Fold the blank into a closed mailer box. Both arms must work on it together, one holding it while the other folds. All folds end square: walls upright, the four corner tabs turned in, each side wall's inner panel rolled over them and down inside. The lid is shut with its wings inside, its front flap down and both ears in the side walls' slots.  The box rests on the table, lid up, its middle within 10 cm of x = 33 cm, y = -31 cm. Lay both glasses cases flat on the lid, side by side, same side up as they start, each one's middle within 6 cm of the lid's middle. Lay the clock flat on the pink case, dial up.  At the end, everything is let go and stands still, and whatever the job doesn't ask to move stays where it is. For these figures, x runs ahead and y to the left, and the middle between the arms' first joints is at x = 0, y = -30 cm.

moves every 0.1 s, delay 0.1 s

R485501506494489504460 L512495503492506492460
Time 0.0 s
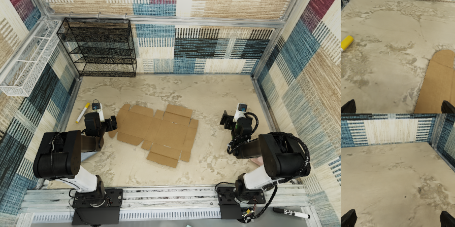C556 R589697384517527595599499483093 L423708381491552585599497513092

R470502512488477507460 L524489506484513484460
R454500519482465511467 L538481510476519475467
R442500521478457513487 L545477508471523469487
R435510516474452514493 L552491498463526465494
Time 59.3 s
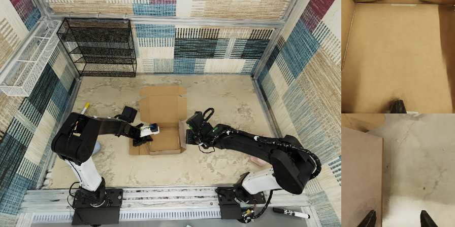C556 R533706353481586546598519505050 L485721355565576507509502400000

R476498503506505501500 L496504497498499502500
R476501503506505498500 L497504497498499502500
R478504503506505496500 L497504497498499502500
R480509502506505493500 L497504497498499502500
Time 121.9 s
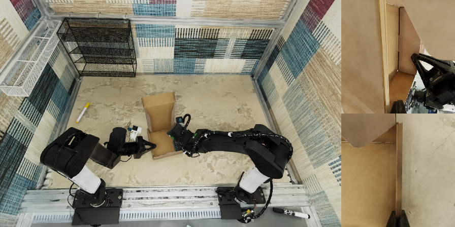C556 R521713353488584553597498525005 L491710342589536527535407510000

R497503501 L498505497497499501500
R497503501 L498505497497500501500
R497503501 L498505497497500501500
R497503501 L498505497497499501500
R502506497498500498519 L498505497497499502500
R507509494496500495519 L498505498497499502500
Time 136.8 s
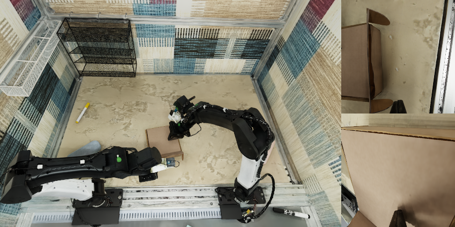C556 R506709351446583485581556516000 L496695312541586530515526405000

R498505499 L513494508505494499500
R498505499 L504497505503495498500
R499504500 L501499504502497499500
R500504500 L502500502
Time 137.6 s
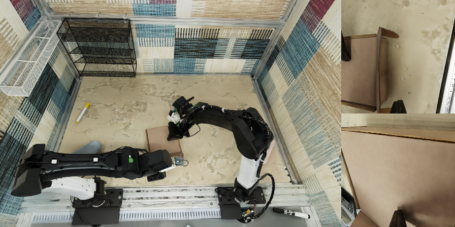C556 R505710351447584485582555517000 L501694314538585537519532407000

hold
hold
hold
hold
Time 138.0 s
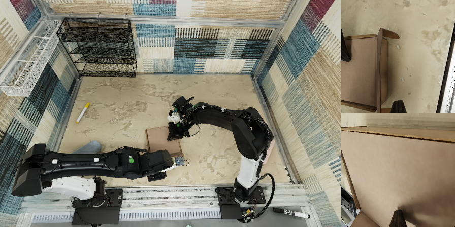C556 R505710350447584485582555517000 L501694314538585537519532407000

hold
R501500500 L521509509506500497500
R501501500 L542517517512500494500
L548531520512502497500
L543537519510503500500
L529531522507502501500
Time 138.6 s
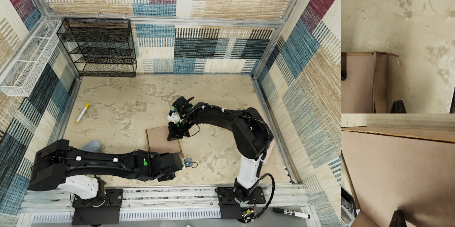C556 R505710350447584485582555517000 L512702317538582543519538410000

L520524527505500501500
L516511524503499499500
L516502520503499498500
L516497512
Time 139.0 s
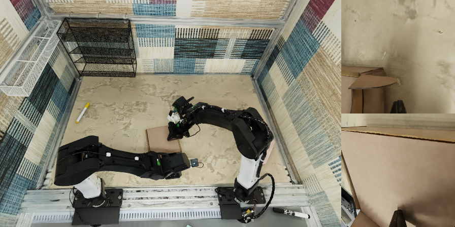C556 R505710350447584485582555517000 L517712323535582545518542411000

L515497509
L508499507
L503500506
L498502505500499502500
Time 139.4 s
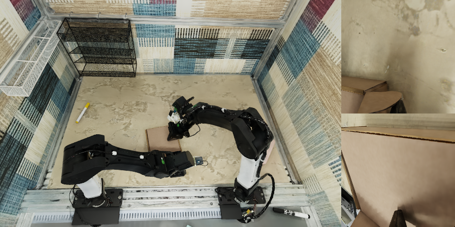C556 R505710350447584485582555517000 L522711325537580546518542411000

L495503504500499503500
L492498501
L488494497500500502500
L489494497
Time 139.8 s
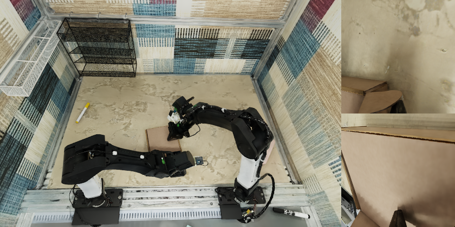C556 R505710350447584485582555517000 L522711325537581546518543411000

L491494499
L492497499
L492500499
L492500499
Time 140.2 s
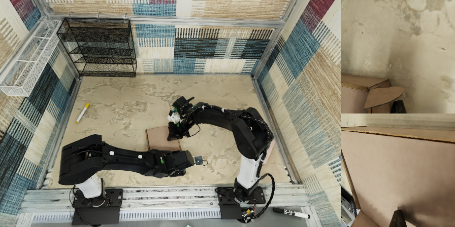C556 R505710351447583485582555517000 L521710325537580546518543411000

L492500499
L493500499
L494500500
L497501500
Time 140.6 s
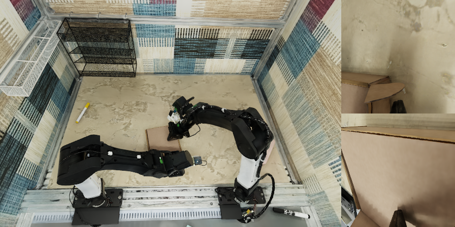C556 R505710351447583485582555517000 L520709324536581546518543411000

hold
hold
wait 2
L481495486495502504500
L463490472489503508500
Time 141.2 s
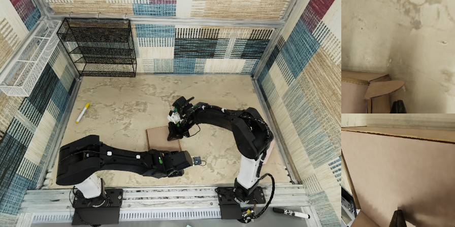C556 R505710351447583485582555517000 L519709324536581546517543411000

R503501496499500498500 L457474471486505504500
R506503492497499497500 L460463476485506500500
R512493498500500497500 L467463493487506497500
R517483505504501498500 L472467507489507496500
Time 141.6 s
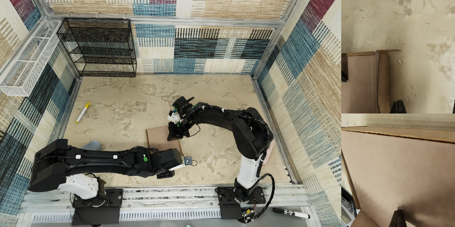C556 R505710350447583485582555517000 L508698319539584538516534407000

R531483500507503496500 L475481524494505497500
R543483493509505494500 L479489534497505496500
R550484486512509494500 L485502537500504496500
R549485484514511495500 L489513535501503496500
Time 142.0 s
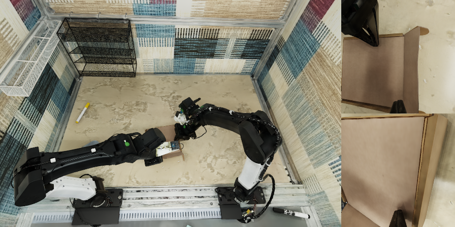C556 R516710348452587490586549516000 L497692329540584536522529407000

R537491476515511496500 L494529521500504498500
R524497470514510497500 L497539512498505500500
R509500468512507499500 L503535506498505499500
R498499468510504502500 L507525504499505498500
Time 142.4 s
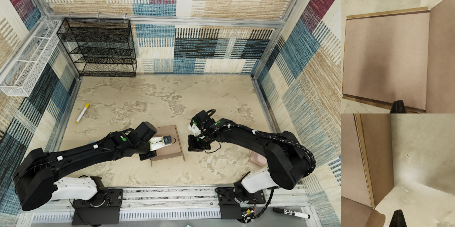C556 R531711336460592502591539515000 L490702336537586535523528407000

R487496480508503503500 L510514503500504496500
R480494489506502504500 L509512501500504497500
R478490500505503505500 L507509500499504498500
R481490504503503505500 L506506500499503498500
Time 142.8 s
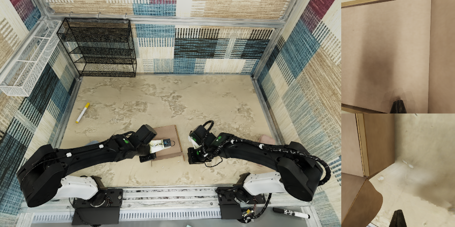C556 R529714326462592506591536519000 L490708336537586534522528406000

R484491505502503504500 L507503501499503498500
R483490504502502504500 L507502501499503498500
R484487504503501505500 L506503500499503498500
R485485506503502506500 L506503500499503498500
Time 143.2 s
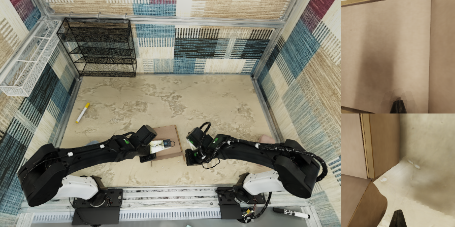C556 R528716325463593506592535519000 L490708336537586534521528406000

R486484508503502506500 L505502500499502498500
R486484507503502506500 L503501499
R487484507503502506500
R487484507503501506500
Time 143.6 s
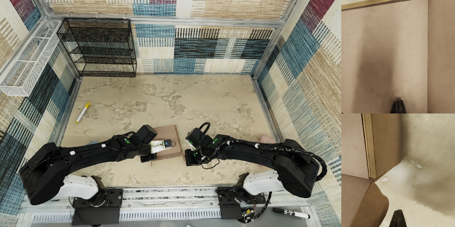C556 R527715325463593506592535518000 L492709336539586533520527406000

R488485507503501506500
R491488505502501505500
R494493502501500503500
R497496500
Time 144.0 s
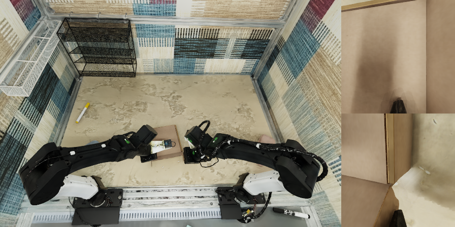C556 R525712326460591509591539518000 L492709336540586532520526406000

hold
hold
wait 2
R520498502514510490500
R539495505527520481500
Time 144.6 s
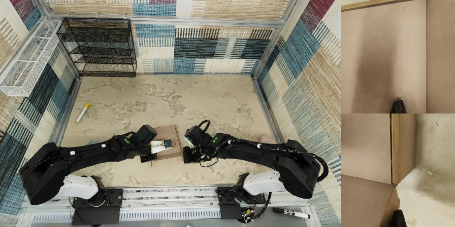C556 R524712327459591510590539518000 L492709336540586532520526406000

R533487497533518478500
R524485493532514477500
R514488496528509478500
R507484503527507481500
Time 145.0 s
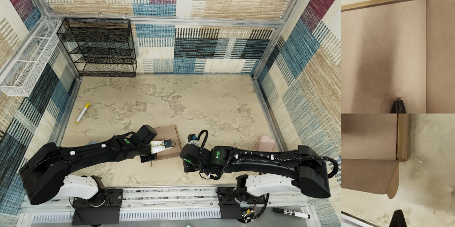C556 R526706320472589537595521522000 L492709336540586532520526406000

R501490507524504484500
R496496505520500486500
R498504510514500490522
R501507515510502494522
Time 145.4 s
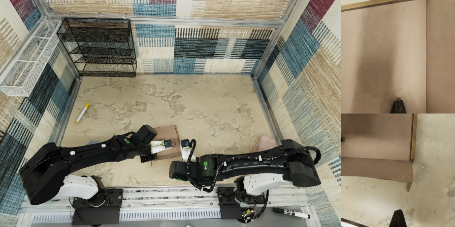C556 R522703319481583553596505526003 L492709336540586532520526406000

R502511520507502496515
R502517521506502497500
R509524522504502494500
R516529520503502491500
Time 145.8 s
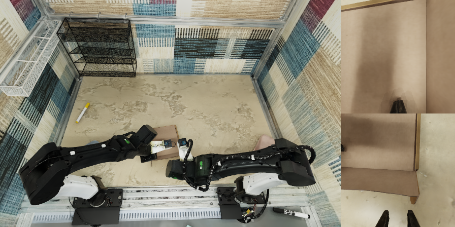C556 R520704322482580557597504525022 L492709336540586532520526406000

R515523514503501491500
R512516508503500493500
R510511504502500494478
R510509504502500494478
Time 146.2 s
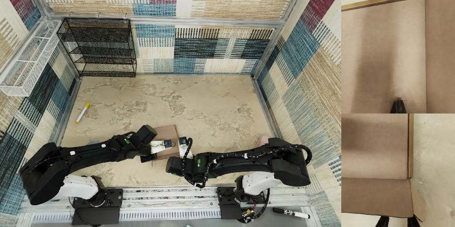C556 R521708326485580558597502523014 L492709336540586532520526406000

R511510503502500494494
R512510503502500494500
R511508503502501494500
R508505503502501496500
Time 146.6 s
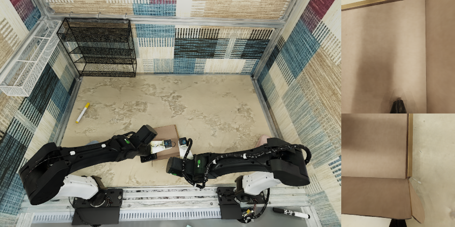C556 R522710326486580558597500523000 L492709336540586532520527406000

R504501502
R503500501
R502500501500500499516
R502500500500500499516
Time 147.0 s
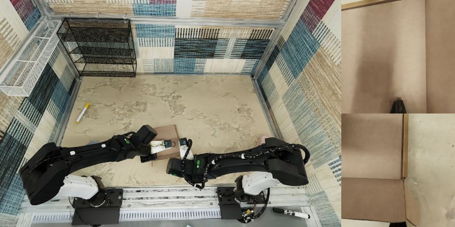C556 R523711327488580559597497523002 L492709336540586532520527406000

R502501500500500499512
hold
hold
hold
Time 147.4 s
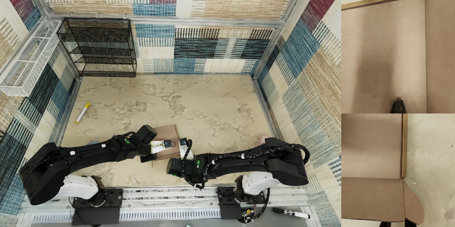C556 R524711327489580559597496523016 L492709336540586532520527406000

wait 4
R505501499499503499484 L500501500
R511501499499506498484
R507499487499502499500
R500495475498498502500
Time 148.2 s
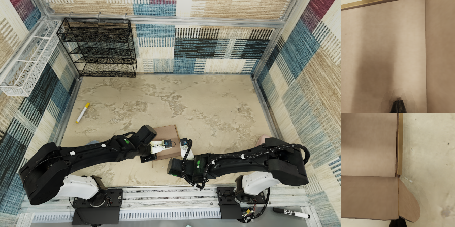C556 R526711326492580559598494521000 L492709336540586532520527406000

R500495472495494504500
R503495475492493507500
R516497488488495511500
R523499494484495514500
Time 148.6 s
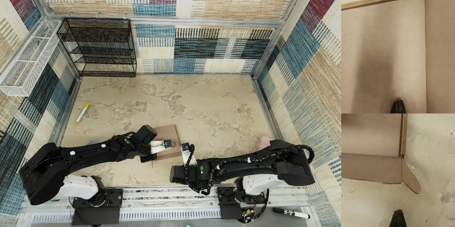C556 R527710320486582556596497527000 L492709336540586532520527406000

R517498500483493518500
R503495502484490522500
R493497512486493521500
R491499523488497520500
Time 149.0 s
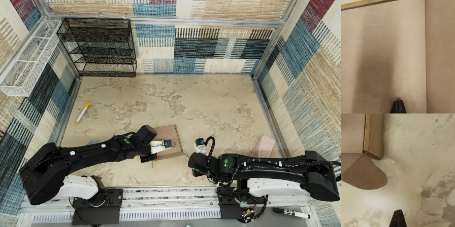C556 R537711323475585545596516524000 L492709336540586533520527406000

R486499523491500516500
R481498518494499514500
R470495504496495511500
R465493498498494509500
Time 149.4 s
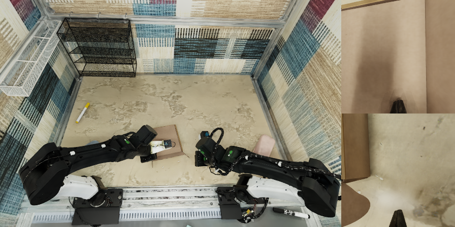C556 R539713331470587539595526515000 L492709336540586533520527406000

R464489497500495509500
R464484498501496510500
R468483501501498510500
R471484501501498509500
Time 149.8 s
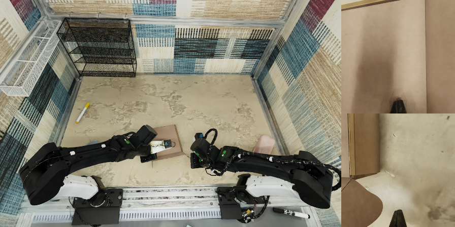C556 R534715328468588535595526519000 L492709336540586533520527406000

R475486502501499508500
R479486503502499508500
R482485504502500508500
R483485504502500508500
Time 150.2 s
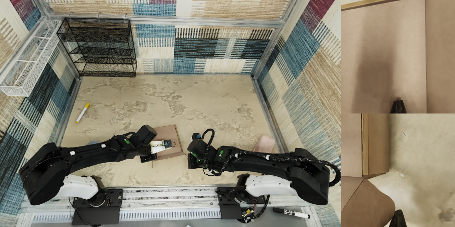C556 R531715328467588534594527520000 L492709336540586533520527406000

R484485504502500507500
R484485504502500507500
R485487504502500507500
R490492502501500505500
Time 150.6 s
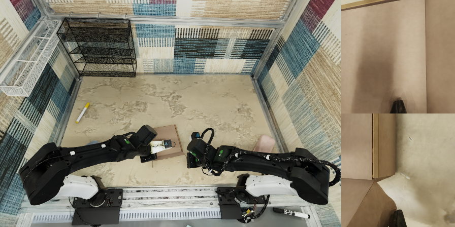C556 R529713328465587535593530521000 L492709336540586533520527406000

R495496500
R498498499
R499499499
hold
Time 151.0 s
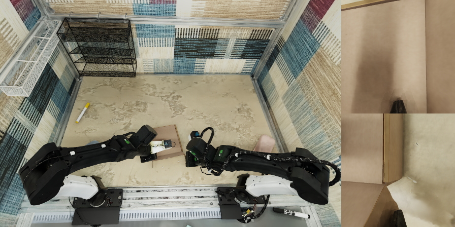C556 R527712329462585536592532520000 L492709336540586533520527406000

hold
R497499499
R495499499
R494500499
R494502498
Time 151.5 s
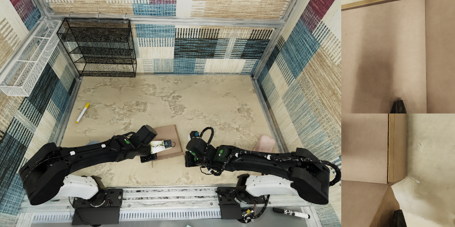C556 R526711329461585536592533521000 L492709336540586533520527406000

R497504498
R500504499
R502504500500500498500
R503505500499500497500
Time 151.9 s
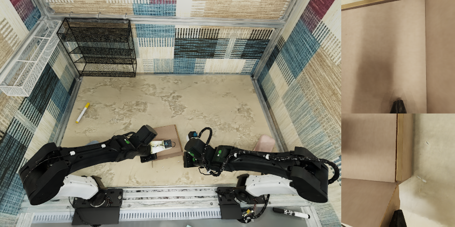C556 R525711328460585535591534521000 L492709336540586533520527406000

R506503502
R508502503500501498500
R508502502
R508503501
R508505500
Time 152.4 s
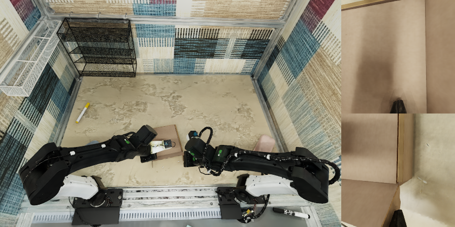C556 R524710328459584536591535521000 L492709336540586533520527406000

R508506500499500497500
R508506499499500496500
R507506499499500496500
R507506499499499497500
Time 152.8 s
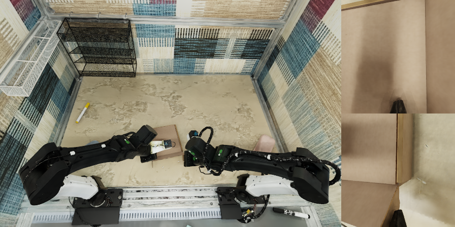C556 R525710329460584536591535521000 L492709336540586533520527406000

R505505499
R504504499
R503504498
R502504498
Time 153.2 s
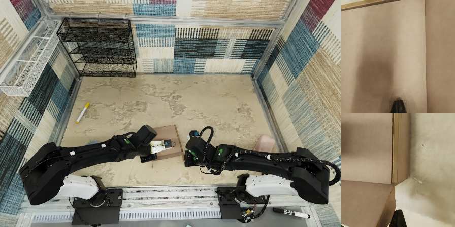C556 R526710329461585536592534521000 L492709336540586533520527406000

R502503498
R501502499
hold
hold
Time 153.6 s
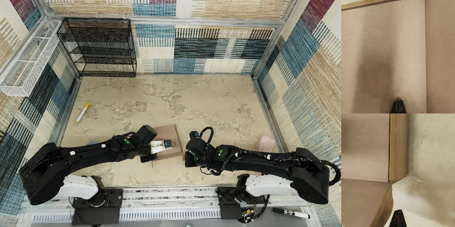C556 R526711328461585535592533521000 L492709336540586533520527406000

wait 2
R515498499503507495514
R531497498505513490506
R526491492511512486500
R515486486515507483500
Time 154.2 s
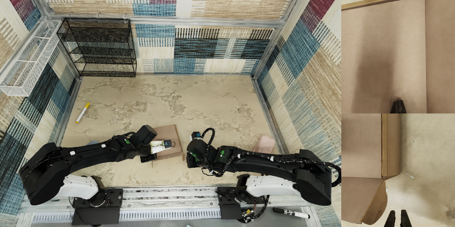C556 R530710327466586539594529519005 L492709336540586533520527406000

R504484488517504482500
R498479497520504483500
R492482503518504485500
R488487502516501486500
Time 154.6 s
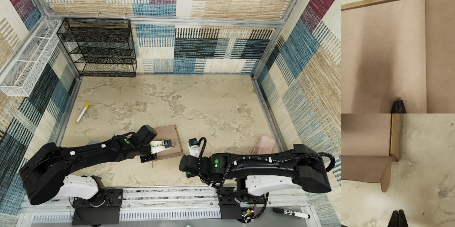C556 R529707320479585549596510525003 L492709336540586533520527406000

R492490505512502491528
R497491506509503495528
R502491507507504498514
R501492506505503499500
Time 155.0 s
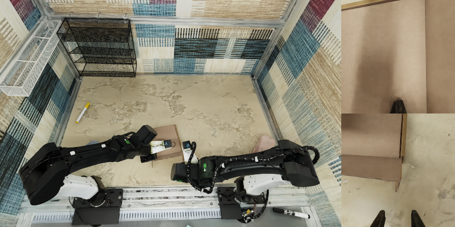C556 R526706320486582555597498526030 L492709336540586533520527406000

R499493505505502499500
R498493504504502500500
R498494504503502500500
R499496502
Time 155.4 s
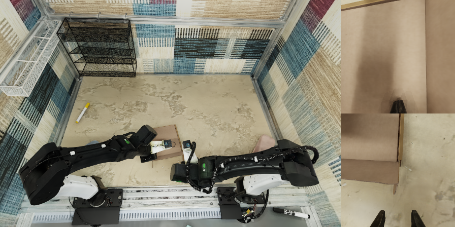C556 R526705321488581558597497525030 L492709336540586533520527406000

R501499501
R501500500
hold
hold
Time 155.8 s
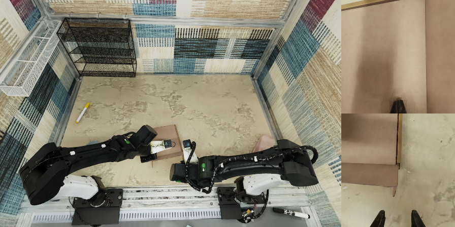C556 R526704321489580559597497523030 L492709336540586533520527406000

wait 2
R493505504500498502500
R487510509500497504500
R488516513500498503500
R494522515
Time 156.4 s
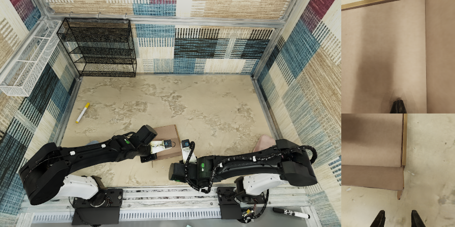C556 R524705323486579560597499524030 L492709336540586533520527406000

R501524512499499499500
R504524510498499498500
R502517505
R500511502
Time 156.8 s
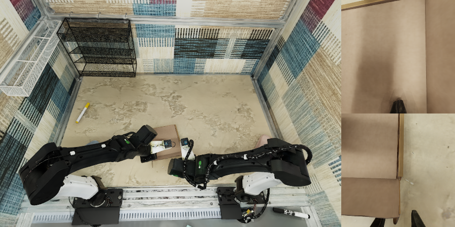C556 R525710327489579561597497522030 L492709336540586533520527406000

R500507499
R501507498
R502507498498498499470
R502508498498498499470
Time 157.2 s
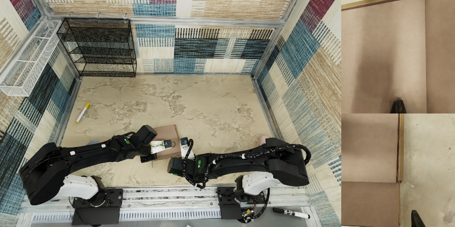C556 R524711328488578561597497523020 L492709336540586533520527406000

R502506498498499499489
R501506497
R501506497
R501506498
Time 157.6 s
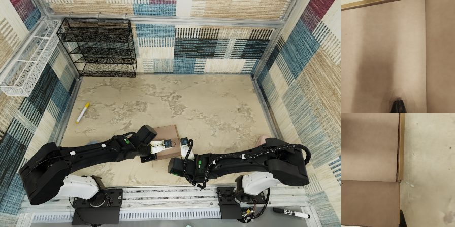C556 R524711328488578561597497523000 L492709336540586533520527406000

R502506498
R501506498
R501505497
R501505497
R501506497498499499530
R501506498498499499530
R502504498498499499520
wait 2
